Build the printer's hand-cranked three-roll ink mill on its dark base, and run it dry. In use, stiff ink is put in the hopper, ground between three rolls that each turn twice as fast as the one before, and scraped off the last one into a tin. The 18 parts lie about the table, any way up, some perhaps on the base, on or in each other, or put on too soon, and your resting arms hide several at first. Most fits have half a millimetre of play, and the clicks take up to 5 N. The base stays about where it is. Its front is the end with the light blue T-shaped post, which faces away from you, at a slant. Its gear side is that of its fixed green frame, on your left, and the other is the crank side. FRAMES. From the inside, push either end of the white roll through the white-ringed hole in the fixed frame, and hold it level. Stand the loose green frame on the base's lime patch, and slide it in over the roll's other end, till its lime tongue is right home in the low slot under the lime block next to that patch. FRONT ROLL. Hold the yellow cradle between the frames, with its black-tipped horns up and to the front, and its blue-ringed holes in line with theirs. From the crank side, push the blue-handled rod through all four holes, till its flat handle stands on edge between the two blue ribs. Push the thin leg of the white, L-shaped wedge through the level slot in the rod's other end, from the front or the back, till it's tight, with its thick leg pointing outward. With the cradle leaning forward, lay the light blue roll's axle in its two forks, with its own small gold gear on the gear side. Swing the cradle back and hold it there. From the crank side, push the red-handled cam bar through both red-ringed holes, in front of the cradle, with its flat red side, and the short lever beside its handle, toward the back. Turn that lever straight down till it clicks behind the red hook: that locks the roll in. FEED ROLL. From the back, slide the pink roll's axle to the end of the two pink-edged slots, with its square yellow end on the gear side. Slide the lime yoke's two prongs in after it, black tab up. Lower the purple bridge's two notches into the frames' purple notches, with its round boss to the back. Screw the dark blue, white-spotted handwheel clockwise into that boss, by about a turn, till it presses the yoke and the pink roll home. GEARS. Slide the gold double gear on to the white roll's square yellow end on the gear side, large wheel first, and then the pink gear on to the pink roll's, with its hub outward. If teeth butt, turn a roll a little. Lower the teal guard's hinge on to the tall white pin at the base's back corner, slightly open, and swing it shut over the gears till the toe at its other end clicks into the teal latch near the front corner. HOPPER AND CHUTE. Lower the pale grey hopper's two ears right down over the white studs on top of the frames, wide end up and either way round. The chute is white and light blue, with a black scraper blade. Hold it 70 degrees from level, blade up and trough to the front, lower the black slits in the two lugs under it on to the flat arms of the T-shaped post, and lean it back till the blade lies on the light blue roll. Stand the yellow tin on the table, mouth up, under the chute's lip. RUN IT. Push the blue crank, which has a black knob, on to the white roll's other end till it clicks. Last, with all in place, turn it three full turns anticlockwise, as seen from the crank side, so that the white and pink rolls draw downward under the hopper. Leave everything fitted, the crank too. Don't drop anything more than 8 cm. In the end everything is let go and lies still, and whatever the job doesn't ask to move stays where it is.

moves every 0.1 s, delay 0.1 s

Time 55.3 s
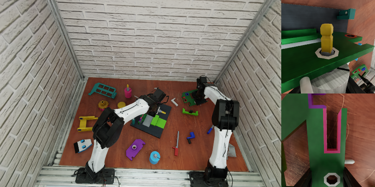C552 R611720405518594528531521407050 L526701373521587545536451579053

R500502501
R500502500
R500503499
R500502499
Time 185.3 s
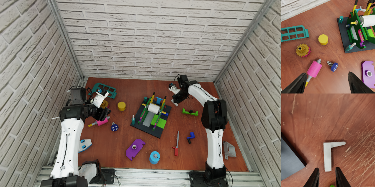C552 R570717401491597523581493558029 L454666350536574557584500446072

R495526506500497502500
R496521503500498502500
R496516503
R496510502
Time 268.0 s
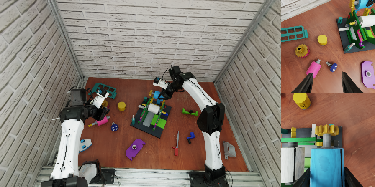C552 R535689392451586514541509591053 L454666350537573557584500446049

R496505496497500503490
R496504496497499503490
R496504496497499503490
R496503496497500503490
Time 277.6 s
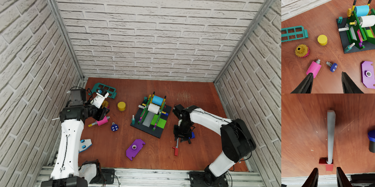C552 R562716325491596474597503476033 L454666350537573557584500446049

R504499500
R504497501
R504496501
R505496500500500497500
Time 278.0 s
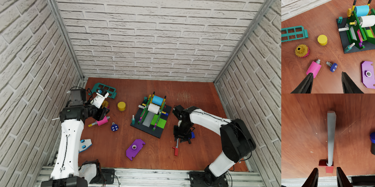C552 R562717325491596475597503476033 L454666350537573557584500446049

R505496500500500497500
R505496500
R504496499
R502496500
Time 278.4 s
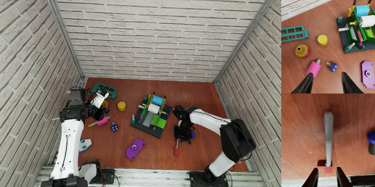C552 R563717325492597475597502477033 L454666350537573557584500446049

R500496501
R499496502
R499497503
R499499501
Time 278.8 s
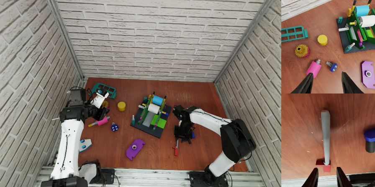C552 R563716325493597475597500477033 L454666350537573557584500446049

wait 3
R499511498
R498521495
R498526494
R498527492
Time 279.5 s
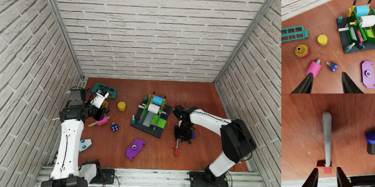C552 R563718325493597476597501476033 L454666350537573557584500446049

R498523496
R498522496
R499517496
R499514495
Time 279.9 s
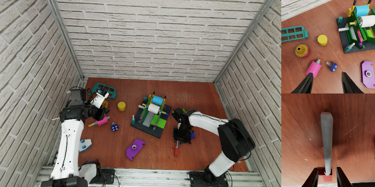C552 R562722324493597477597502476033 L454666350537573557584500446049

R500511495
R501511494
R501511494
R501510493497500499500
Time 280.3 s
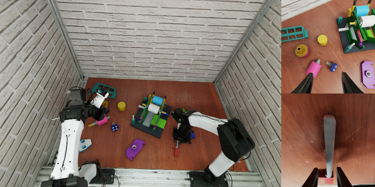C552 R562723325492597478597502476033 L454666350537573557584500446049

R501509494
R500505497
hold
hold
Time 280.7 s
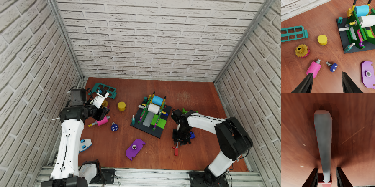C552 R562725323493597476597501476033 L454666350537573557584500446049

R500500500500500500467
R500499499500500500467
R500499499500500500487
R500499499500500500492
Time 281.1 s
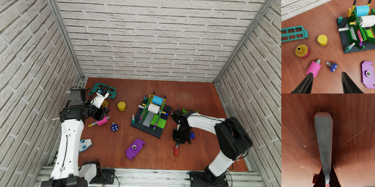C552 R562726323493597476597501476009 L454666350537573557584500446049

R500499499500500500492
R500499500500500500492
R500495499
R501491500
R501481500
R500472500
R499473503
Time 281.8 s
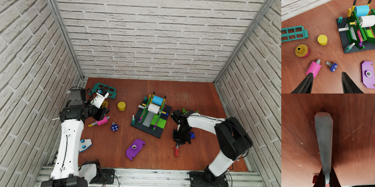C552 R563724322494596474597500476009 L454666350537573557584500446049

R498479504
R499488502
R500491501
R499492502
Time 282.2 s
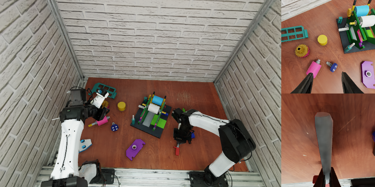C552 R563720322494597475597500476009 L454666350537573557584500446049

R499492503
R498493504
R498494504
R499497503
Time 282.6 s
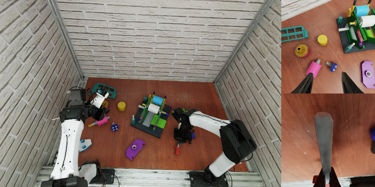C552 R563719323494597475597500476009 L454666350537573557584500446049

hold
hold
hold
R500486502
R501472503500498500492
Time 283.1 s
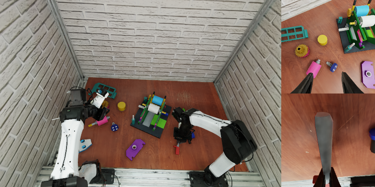C552 R562718323494597476597501476009 L454666350537573557584500446049

R503457511502491500492
R507450516502484500492
R512461518501477499492
R518474518500474497492
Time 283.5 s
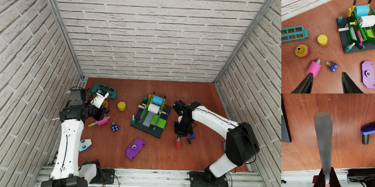C552 R560705329492598481599505484009 L454666350537573557584500446049

R521490516499472496492
R520499517498470495492
R519504521498470495492
R518505524499469496492
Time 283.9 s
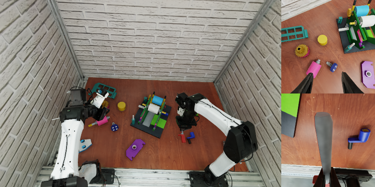C552 R565698336498598483600504508009 L454666350537573557584500446049

R519506526499469496492
R519508526498469496492
R519509526498469496492
R520511526497469496492
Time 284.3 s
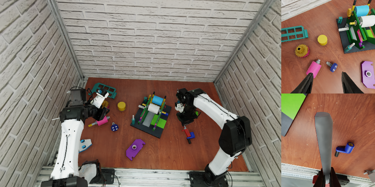C552 R569698344504599484594501535009 L454666350537573557584500446049

R521512525496469496492
R521514525496469496492
R521517525495469496492
R521520525495469496492
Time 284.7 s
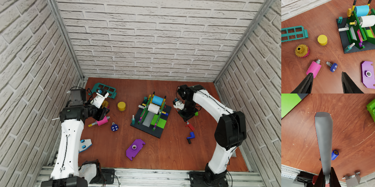C552 R574699352511598486581500559009 L454666350537573557584500446049

R522529525495470496492
R521536524495472496492
R516532519496478497492
R511533515497484498492
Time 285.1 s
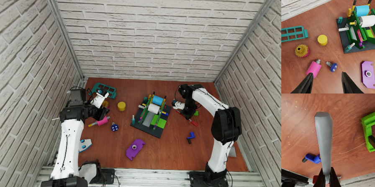C552 R580705358517597485563500578009 L454666350537573557584500446049

R507532510498488499492
R506533507498491499492
R507534503497493498492
R507531502497495498492
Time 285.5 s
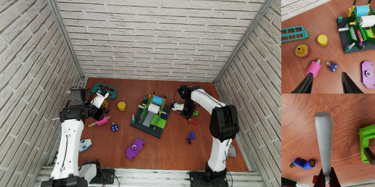C552 R581711362519597488554500584009 L454666350537573557584500446049

R506527501497497498492
R505525500497498499492
R505525499497498499492
R505525497496499498492
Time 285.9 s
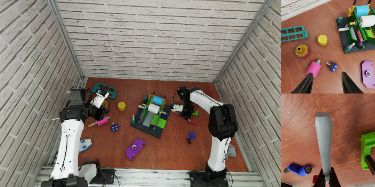C552 R582715363519597489552500585009 L454666350537573557584500446049

R505525497496499498492
R505525497496499498492
R505522496497499499492
R505519495497499499492
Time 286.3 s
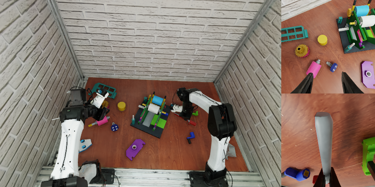C552 R582718363520597489552500586009 L454666350537573557584500446049

R505516495497499499492
R505514496497499499492
R504513496497499499492
R505513496496499499492
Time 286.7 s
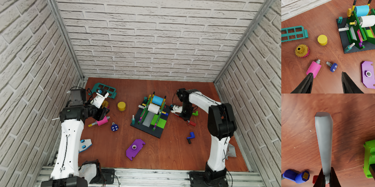C552 R582719363520597489551500586009 L454666350537573557584500446049

R504512496497500498492
R503509497497500499492
R501505498
hold
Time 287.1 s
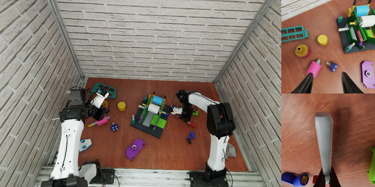C552 R583722362521597486551502586009 L454666350537573557584500446049

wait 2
R500502501
R500505501
R500505501
R500507501
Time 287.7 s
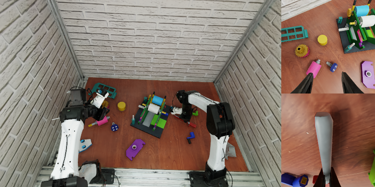C552 R583723362521597486551502586009 L454666350537573557584500446049

R500508500
R500507499
R500505498
R500502499
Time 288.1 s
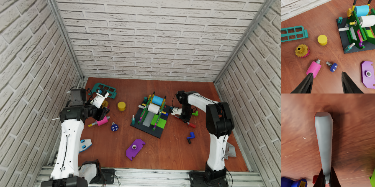C552 R583725362521597486551502586009 L454666350537573557584500446049

hold
hold
hold
R501501498499500500520
R502501498499500500520
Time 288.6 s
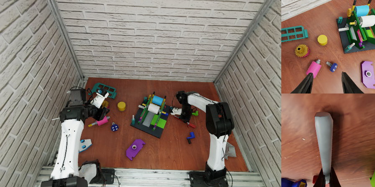C552 R583725362521597486551502586011 L454666350537573557584500446049

R498488501500500500516
R495475502
R494459499
R494447496502501502500
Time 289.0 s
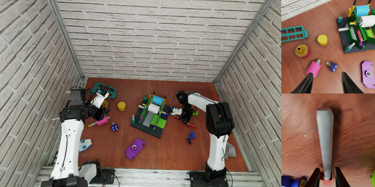C552 R583723362521597485551503586028 L454666350537573557584500446049

R495437502506503506513
R494428511511504510513
R494423523516505514507
R495423525517505517500
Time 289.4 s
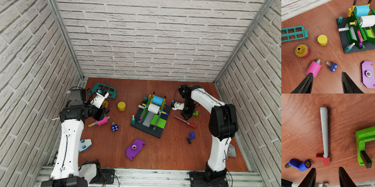C552 R582708365517598490552499585040 L454666350537573557584500446049

R498425522516504518500
R498426520516502519500
R501437515516500521500
R504447512515498523500
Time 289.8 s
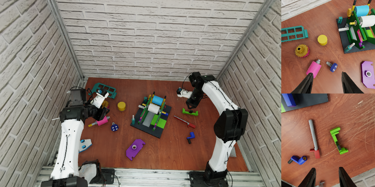C552 R584689374502600506558493581040 L454666350537573557584500446049

R509470507513496525500
R511486508513493526500
R510505504512491526500
R507515503513490525500
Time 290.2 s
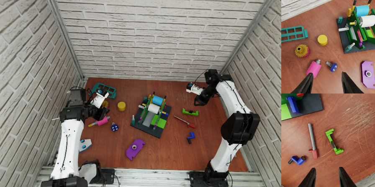C552 R592685375482598513560500580040 L454666350537573557584500446049

R502512505514490521500
R500510504516491519500
R499508502518492518500
R500512497517493518500
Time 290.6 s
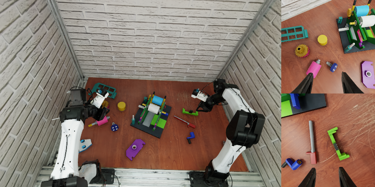C552 R597697372464592514556509583040 L454666350537573557584500446049

R502513494518494518500
R501512494519495517500
R500511492520495517500
R497508490521496516500
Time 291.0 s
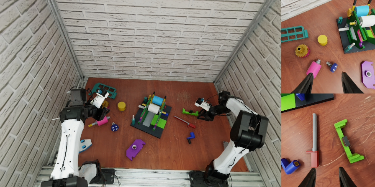C552 R600709364449584518552514584040 L454666350537573557584500446049

R496506490522497516500
R496502490522497514500
R496495499521497511500
R496491501520498509500
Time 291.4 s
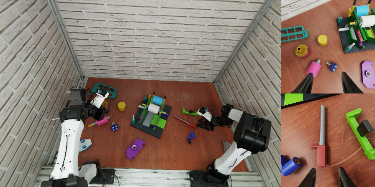C552 R600717356439576524551514585040 L454666350537573557584500446049

R495489502519499508500
R495490498516500508500
R495490499515500507500
R496488502514500506500
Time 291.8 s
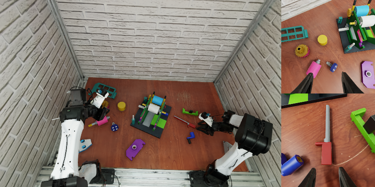C552 R600720352434568532550509586040 L454666350537573557584500446049

R496488503513500505500
R497487504512500505500
R499488505512500506500
R500490506513501506500
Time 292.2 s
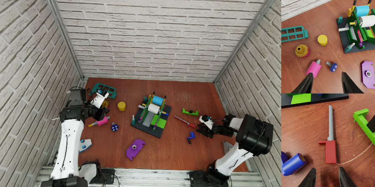C552 R600721350432564536550505586040 L454666350537573557584500446049

R500491507512501507500
R498492506510500506500
R497491507508500505500
R496491505506500505500
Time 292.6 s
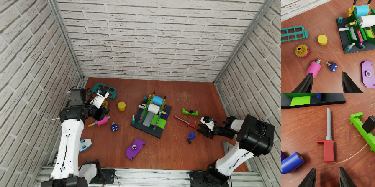C552 R601721350431560541551500586040 L454666350537573557584500446049

R496492504504500505500
R496491504504500504500
R497493503503500504500
R499495503502500502500
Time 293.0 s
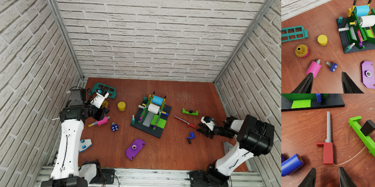C552 R600720351429557542551499586040 L454666350537573557584500446049

R499497502
R500498501
hold
hold
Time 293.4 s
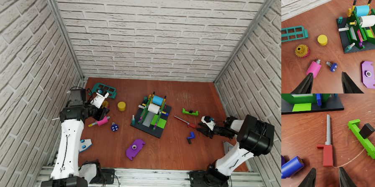C552 R600719351428555543551499586040 L454666350537573557584500446049

R494502505
R488505509501500499500
R486508510
R485509509
R491508509
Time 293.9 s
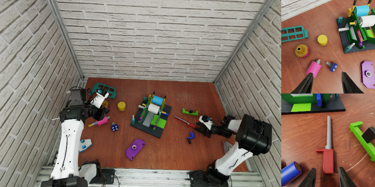C552 R596721353428555543550498587040 L454666350537573557584500446049

R493509509
R495510506
R495512504
R496510502
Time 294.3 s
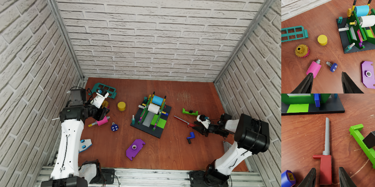C552 R594722356429554544550496586040 L454666350537573557584500446049

R497508500
R498506499
R499505499
R499505498
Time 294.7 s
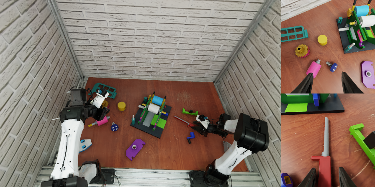C552 R594723356429554545551496586040 L454666350537573557584500446049

R499505498
R499505498
R499505498
R500503499
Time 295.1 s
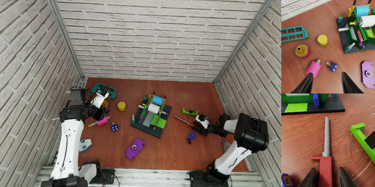C552 R593723356429554544551497586040 L454666350537573557584500446049

R501502500
R501502500500500499468
R501501500500500499468
R501501500500500500483
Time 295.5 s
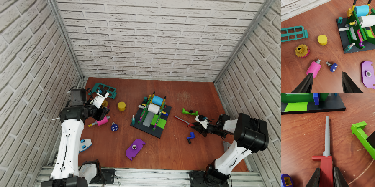C552 R593724356429555544551498586022 L454666350537573557584500446049

R501501500500500500490
R501501500500500500490
R501501500500500500490
R501497500
R501493500
R500483500
R500473500
R501473501
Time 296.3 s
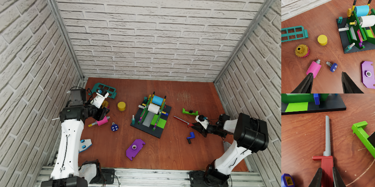C552 R593724355429555544551499586019 L454666350537573557584500446049

R502477505503500499490
R502485504
R501489503
R501488504
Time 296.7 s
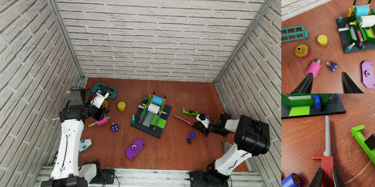C552 R593720355429556543552500586019 L454666350537573557584500446049

R501488505503500500490
R502489505504500500490
R502491504503500500490
R500495502
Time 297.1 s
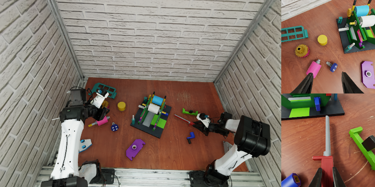C552 R593718355429556543552499586019 L454666350537573557584500446049

R499497501
R499498501
hold
hold
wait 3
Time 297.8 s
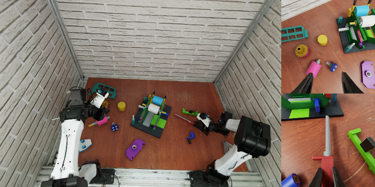C552 R593718356429555544551498586019 L454666350537573557584500446049

hold
hold
hold
hold
